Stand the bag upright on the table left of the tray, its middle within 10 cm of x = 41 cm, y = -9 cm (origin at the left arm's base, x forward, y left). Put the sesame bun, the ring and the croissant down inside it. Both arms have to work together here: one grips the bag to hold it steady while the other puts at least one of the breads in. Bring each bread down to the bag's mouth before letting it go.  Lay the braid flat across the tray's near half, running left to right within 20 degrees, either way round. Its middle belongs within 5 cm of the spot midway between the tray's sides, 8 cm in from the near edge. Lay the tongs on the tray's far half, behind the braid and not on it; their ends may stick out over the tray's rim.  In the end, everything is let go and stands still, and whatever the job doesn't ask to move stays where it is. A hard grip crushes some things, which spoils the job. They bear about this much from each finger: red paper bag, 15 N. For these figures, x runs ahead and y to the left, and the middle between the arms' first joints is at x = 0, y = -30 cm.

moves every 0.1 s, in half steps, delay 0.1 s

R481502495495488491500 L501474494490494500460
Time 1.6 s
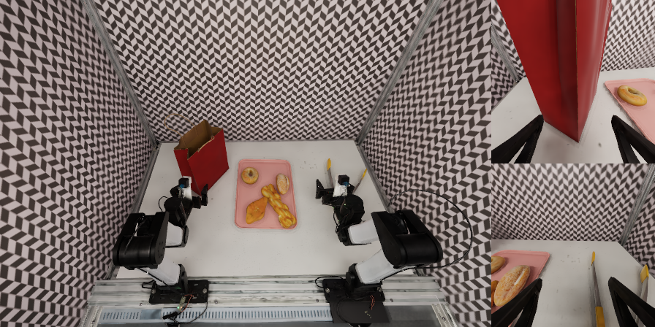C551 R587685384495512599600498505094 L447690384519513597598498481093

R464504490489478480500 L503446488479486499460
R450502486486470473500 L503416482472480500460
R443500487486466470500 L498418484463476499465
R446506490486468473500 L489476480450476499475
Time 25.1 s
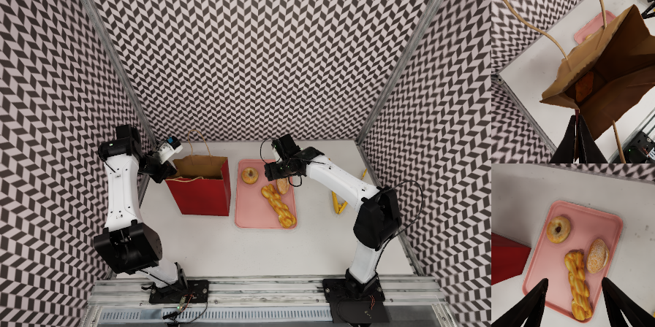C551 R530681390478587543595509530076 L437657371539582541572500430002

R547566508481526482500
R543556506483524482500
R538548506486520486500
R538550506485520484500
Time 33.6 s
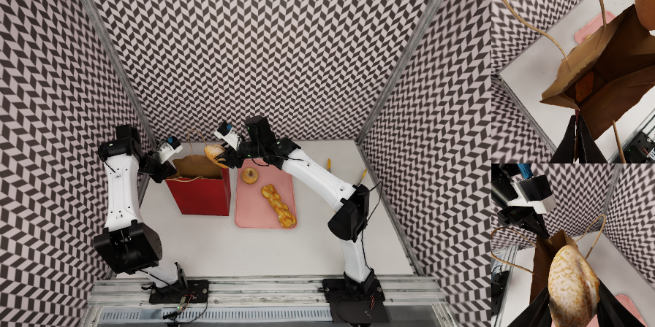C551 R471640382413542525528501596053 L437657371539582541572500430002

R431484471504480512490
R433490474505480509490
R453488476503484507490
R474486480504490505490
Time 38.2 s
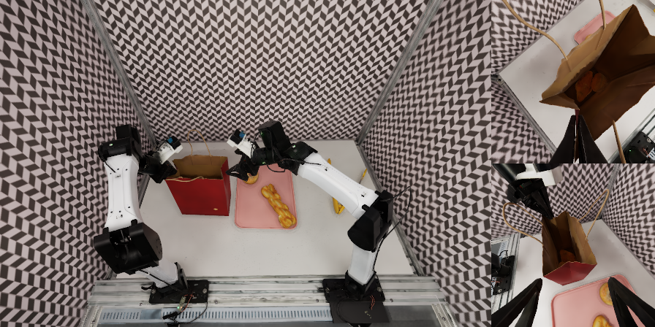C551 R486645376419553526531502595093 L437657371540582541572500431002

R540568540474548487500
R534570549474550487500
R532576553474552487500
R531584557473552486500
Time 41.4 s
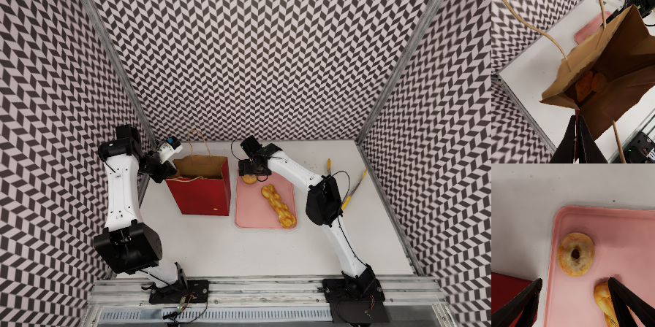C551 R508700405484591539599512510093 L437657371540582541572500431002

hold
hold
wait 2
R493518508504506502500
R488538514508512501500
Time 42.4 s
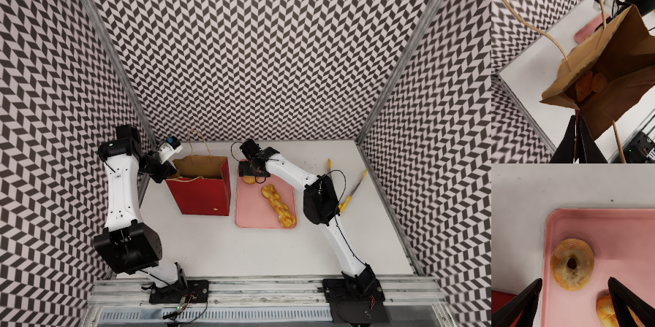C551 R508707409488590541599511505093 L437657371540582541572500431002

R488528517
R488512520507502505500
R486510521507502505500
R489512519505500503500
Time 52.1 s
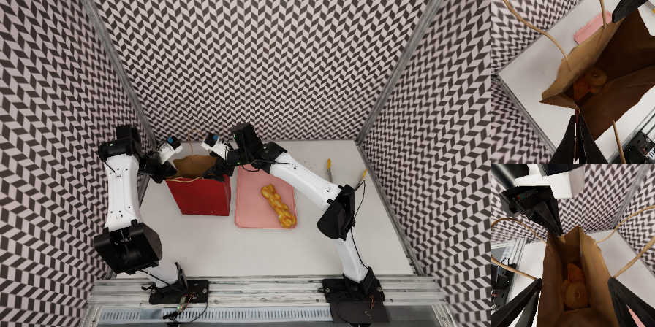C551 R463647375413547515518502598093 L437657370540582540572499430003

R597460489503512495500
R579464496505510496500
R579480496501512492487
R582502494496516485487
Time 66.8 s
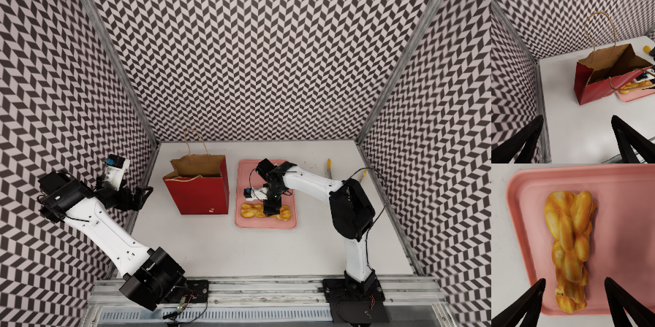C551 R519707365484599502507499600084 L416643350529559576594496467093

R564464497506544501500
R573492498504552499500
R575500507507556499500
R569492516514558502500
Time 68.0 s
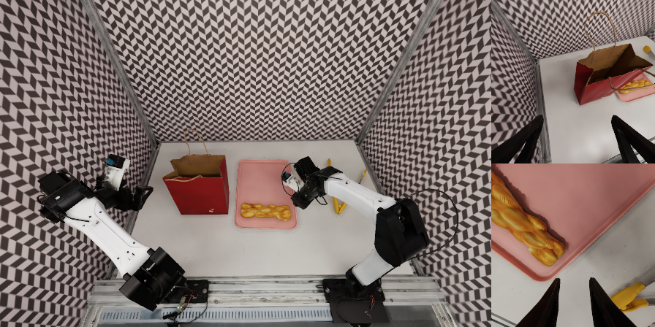C551 R553700367490597522572492569043 L416643350529559576594496467093

R571488525519560505500
R570488526518558503500
R570490523520558502500
R572490522520558502500
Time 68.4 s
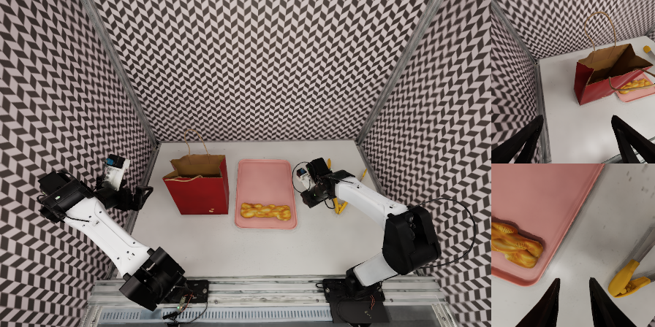C551 R565700369496595529588490546043 L416643350529559576594496467093

R573490521520558502500
R574488523520560502500
R576488524520560502500
R576490521520560502500
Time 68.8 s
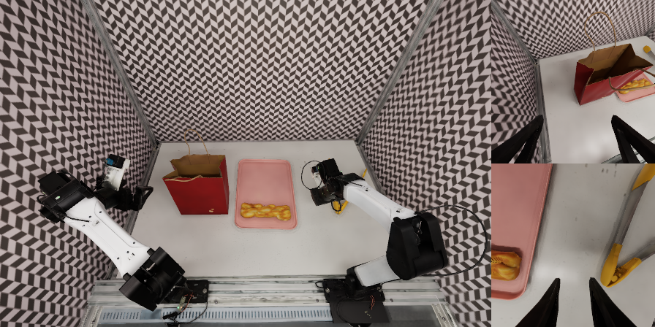C551 R577700370503594534597490520043 L416643350529559576594496467093

R576490521518558501500
R577488520520558499500
R577486520520558499500
R579488519520560499500
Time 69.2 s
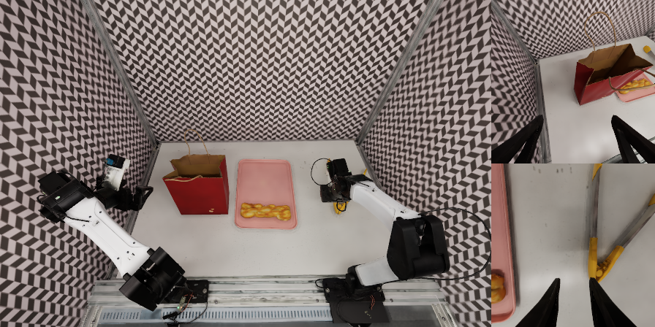C551 R589700371512592536599491492043 L416643350529559576594496467093

R579488519520560499500
R578488517520560499500
R557492513516544498500
R552494514514540499500
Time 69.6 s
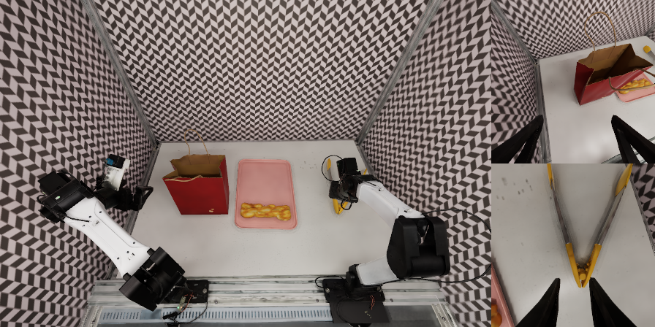C551 R600699372520591537594493465043 L416643350529559576594496467093

R550496514513538497500
R552496514513538497500
R541496513510530497500
R537494514511526494500
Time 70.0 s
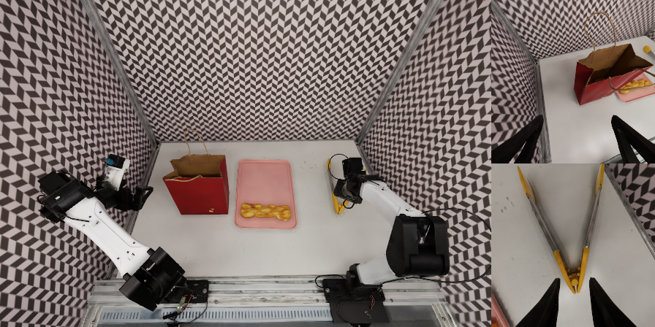C551 R607699372525590536587496451043 L416643350529559576594496467093

R534492517511524494500
R535490518511524494500
R537490517511524494500
R535486518512522496500
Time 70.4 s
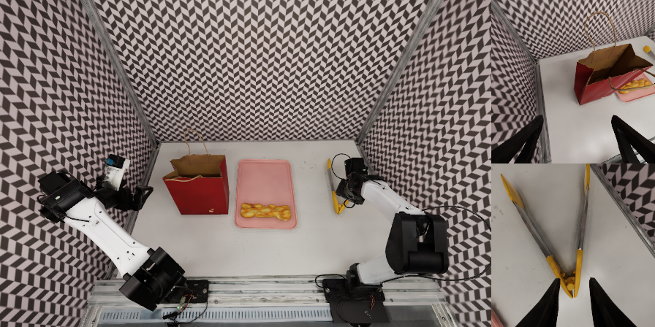C551 R610700372528590535582496443043 L416643350529559576594496467093

R535484521513522494500
R533484522512522493500
R525484521511516494500
R521484519509512493500
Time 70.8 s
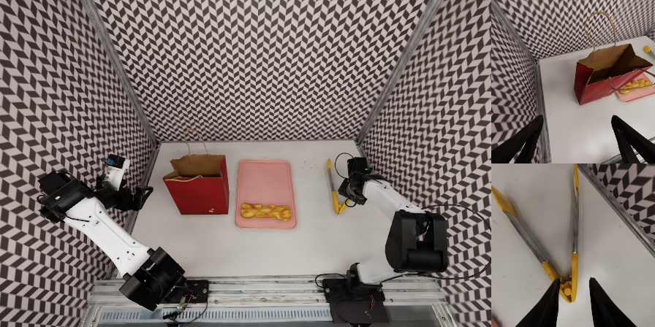C551 R613700372530589534578498437043 L416643350529559576594496467093

R518484516509510493500
R518486516509508493500
R515486516508508494500
R515486516508508494500
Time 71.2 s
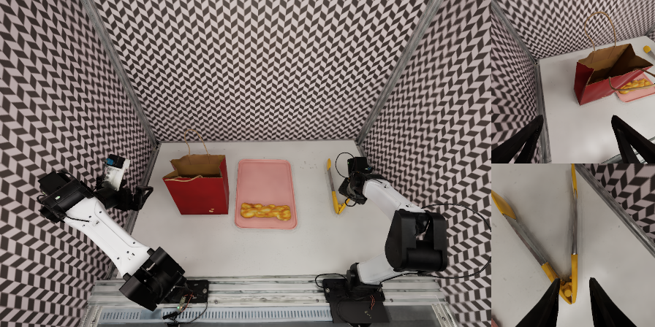C551 R614700372530589534577498436043 L416643350529559576594496467093

R514488514508506494500
R510492510506504495500
R507496505
hold
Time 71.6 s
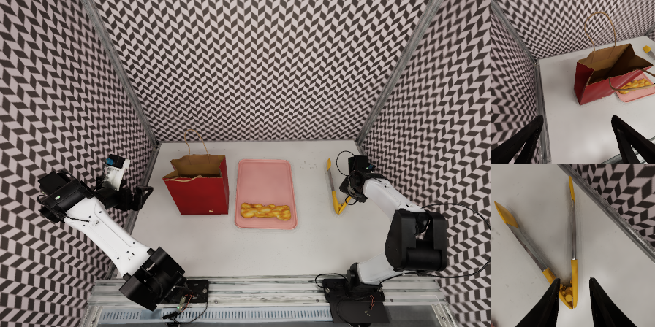C551 R615698374534587536575498434043 L416643350529559576594496467093

hold
hold
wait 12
R509522511
R520542522
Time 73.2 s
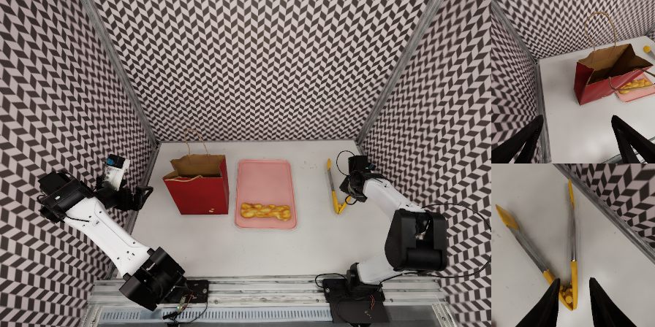C551 R616698374535587536575498433043 L416643350529559576594496467093

R528562532
R525566534
R516556533
R511536530504494502500
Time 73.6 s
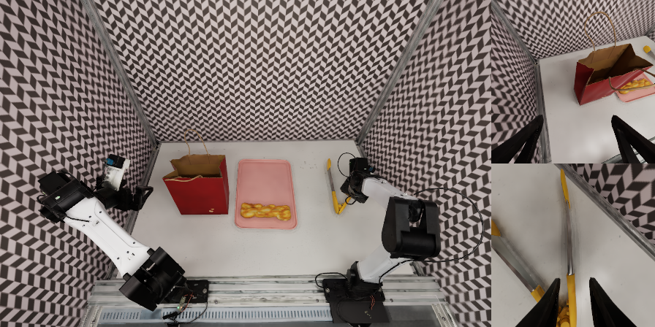C551 R621707377536587533573497431043 L416643350529559576594496467093

R507528525504494502500
R505526522503494500500
R504526517
R502524516
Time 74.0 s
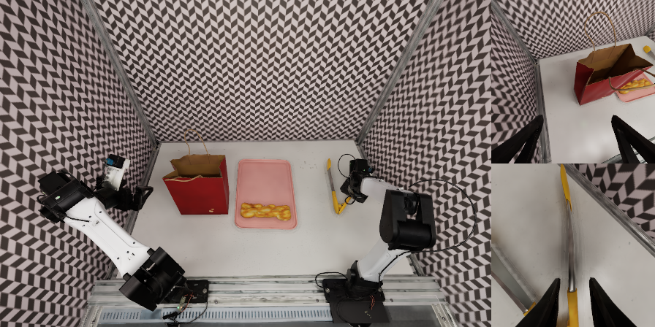C551 R623712380535587534573497432043 L416643350529559576594496467093

R503520513
R500518510
R500518510
R500518510
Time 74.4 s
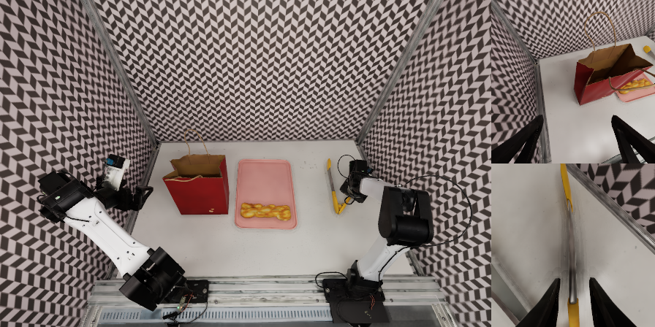C551 R624714382536587535573497432043 L416643350529559576594496467093

R501520507
R498516507
R497510505
R495508504
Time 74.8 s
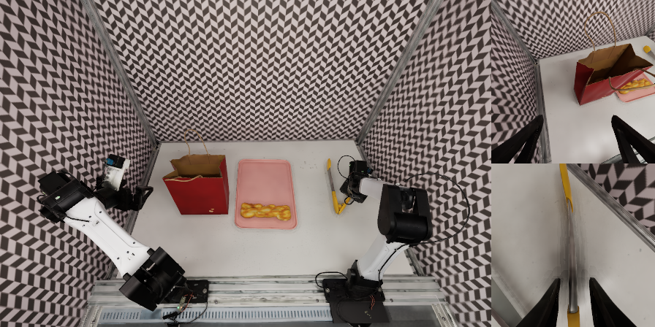C551 R625716383536587535573497432043 L416643350529559576594496467093

R494506502
R496508501
R496508501
R496508501
R496506498
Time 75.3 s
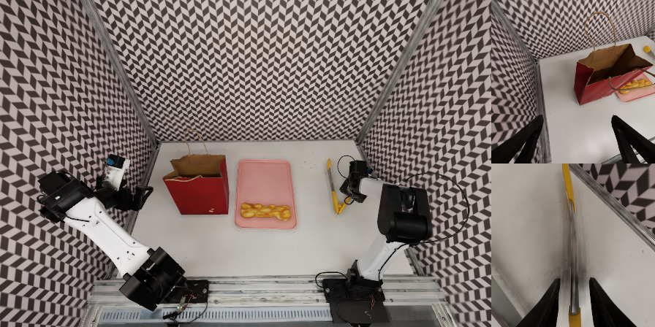C551 R624716383535587536574498433043 L416643350529559576594496467093

R498504497
hold
hold
hold
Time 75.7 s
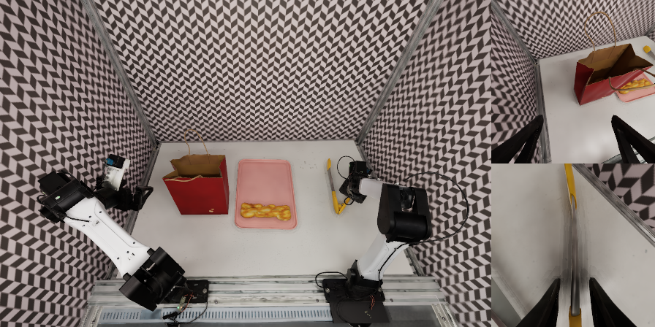C551 R624717383534587536575498434043 L416643350529559576594496467093

hold
R500498500500502500460
R500498500500502500460
R500498500500502500481
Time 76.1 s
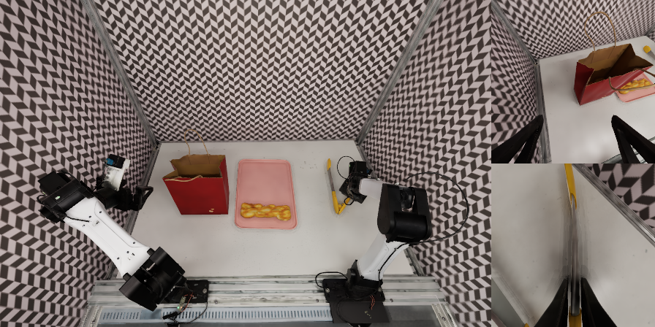C551 R624717383534587535575498434015 L416643350529559576594496467093

R501498502501502502491
R501498502501500502491
R498498501500500500491
R498468501
R498436501
R480416511500490500491
R462400523504480499491
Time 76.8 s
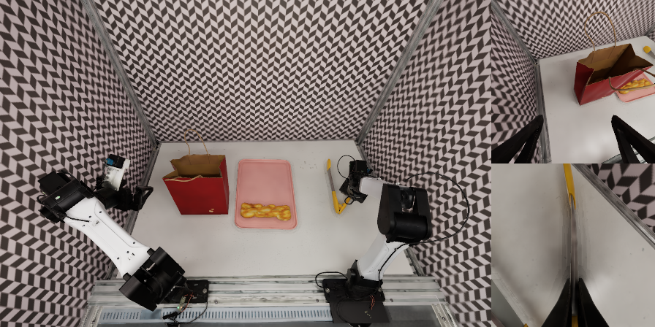C551 R624715382534588533575496433011 L416643350529559576594496467093

R440416537507466497491
R423440544507452497491
R414464543505446496491
R412468547505444496490
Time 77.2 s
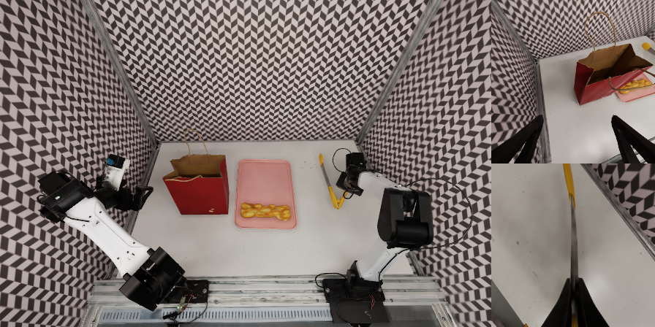C551 R615707387529588538584496446011 L416643350529559576594496467093

R437466543507458497490
R436468548509458498490
R432474552509456498490
R442478546509462498491
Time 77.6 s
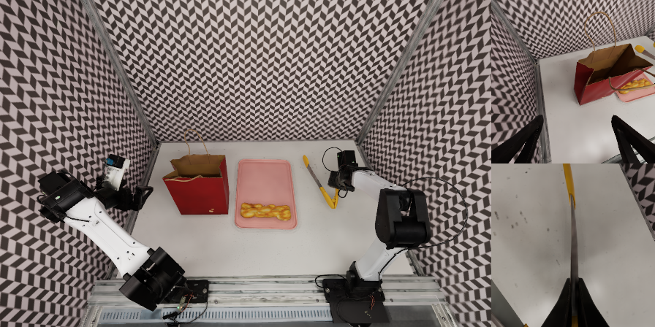C551 R605706391521588543594495466011 L416643350529559576594496467093

R430480551509458498490
R426478554509454498490
R439474551510462500490
R430474553510456500490
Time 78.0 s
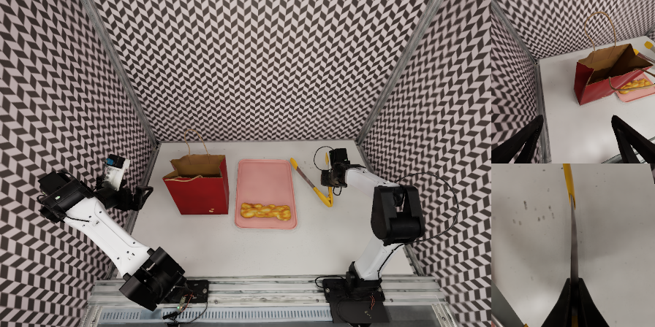C551 R595706396513588545599494485011 L416643350529559576594496467093

R424476553510454500490
R435478547510460500490
R425478547510456500491
R419478549508452501490
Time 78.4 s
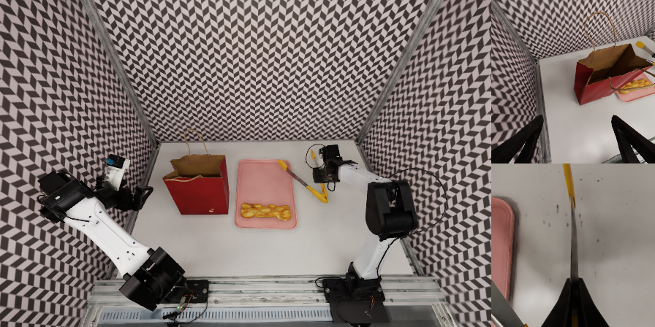C551 R585706401504588547600493504011 L416643350529559576594496467093

R432476546508462501490
R425478544508456501491
R420480541506452501491
R433482535506460501491
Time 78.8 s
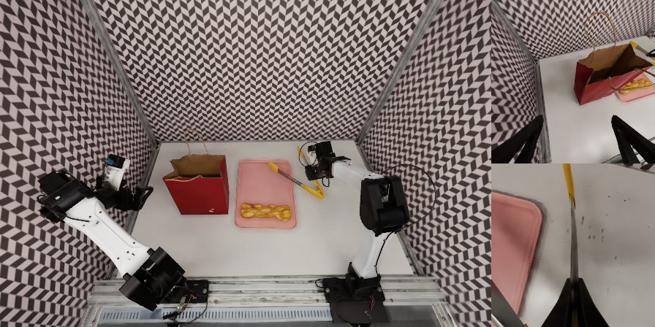C551 R575706407496588548597492523011 L416643350529559576594496467093

R422482537506456501491
R418482535503452500490
R429482533504460502490
R424482533504456502490
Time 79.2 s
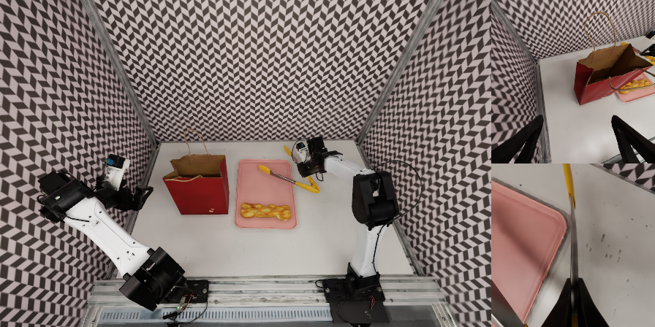C551 R565705413488588547591491541011 L416643350529559576594496467093

R417486528503450500491
R430486528504458502490
R422486527502454503491
R419488524501452502490
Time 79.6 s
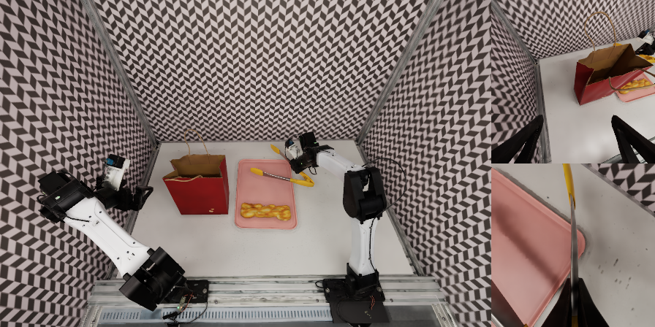C551 R555705418480588544581490558011 L416643350529559576594496467093

R429484523501458502491
R430494515500460503490
R437502507498462504491
R442504511500464503491
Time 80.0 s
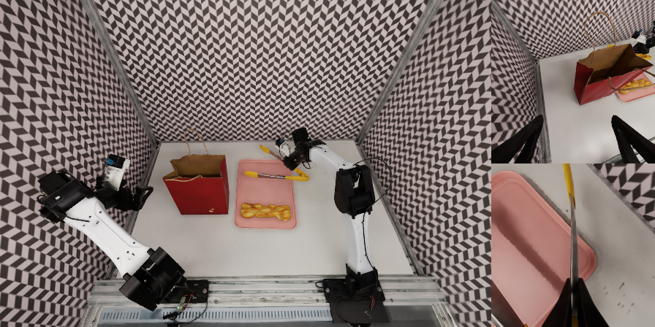C551 R546705422473588540569489571011 L416643350529559576594496467093

R455502505500472503491
R466504499500480503491
R473504496499488506491
R476506499501490507491
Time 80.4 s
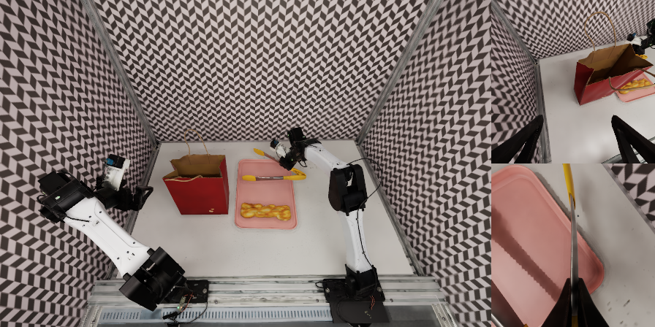C551 R541708423471589536562489578011 L416643350529559576594496467093

R477510500502492506490
R477514500502492506491
R479512499502492506491
R479514499501494507491
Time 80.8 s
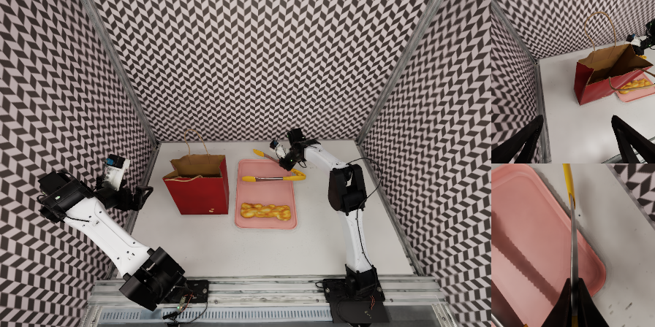C551 R541710423470589536561489578011 L416643350529559576594496467093

R479516499501494507491
R479514499502494506491
R479510499501494507491
R479506499501494507490
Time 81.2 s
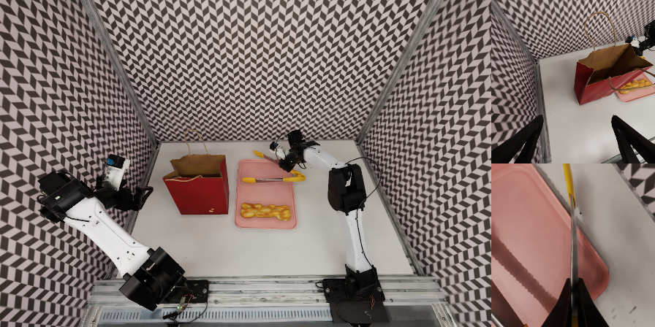C551 R541712423470589536561489578011 L416643350529559576594496467093

R479504499501494507491
R480504498502494506491
R480502498502494506491
R483502498501494504491
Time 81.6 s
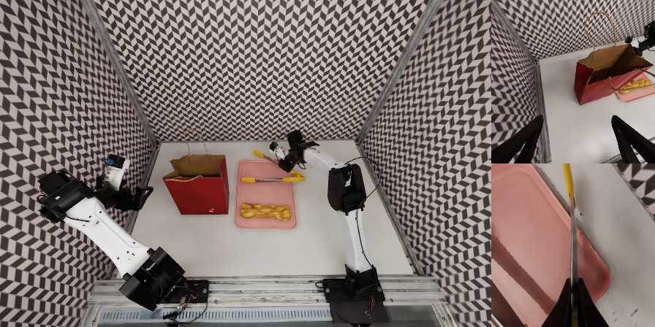C551 R540712423469588536561489579011 L416643350529559576594496467093

R486500498
R492498499
R497496502
R501496504
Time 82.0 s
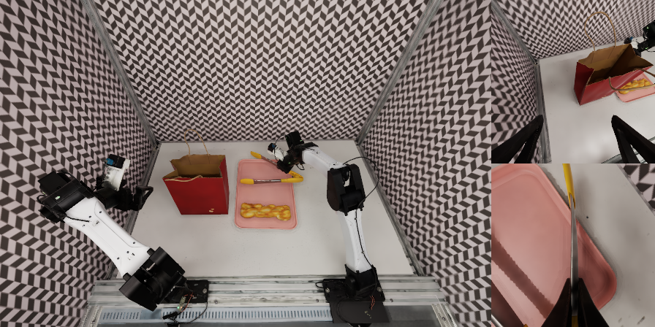C551 R538713423467588535559490580011 L416643350529559576594496467093

R502496503
R502496503
R502496503
R502496503
R502496503
R502496503
R502496503
R502496503
R502496503
R500496503
R500496503
R500496503
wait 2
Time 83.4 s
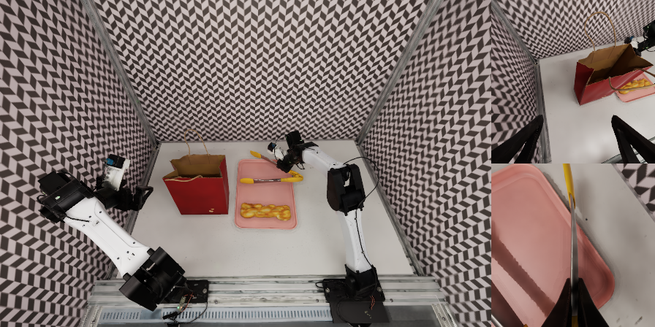C551 R538712423467587536559490580011 L416643350529559576594496467093

hold
hold
R502502499497500500535
R502502499497500500535
R502504496497500500525
